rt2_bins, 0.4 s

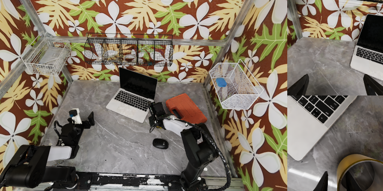R 361 -137 42, 46 15 -88, 30 -95 0, 30. L 345 298 131, 99 0 -16, 2 -99 11, 94. Camera -88 -75 888, 61 1 -79, 3 -100 0

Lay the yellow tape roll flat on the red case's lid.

0 128 129 128 130 128 127 224 128 128 128 128 128 128 0
